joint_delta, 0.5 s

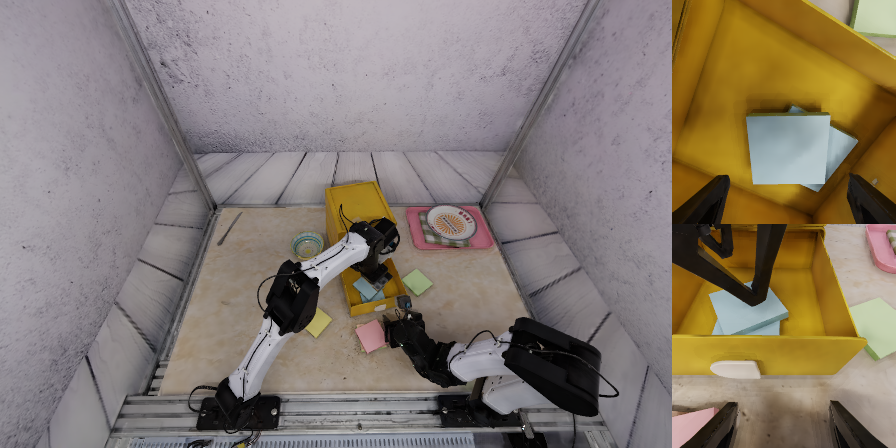R joints 56 83 12 32 36 25, 242 -125 42, 84 18 -52, 22 -98 1, 63. L joints -45 137 125 -69 1 4, 358 -51 76, 11 -12 -99, -74 -67 0, 83. Camera -124 61 884, 66 -1 -75, -1 -100 0

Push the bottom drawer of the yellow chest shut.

R525475555396506519499 L485320421535458390499
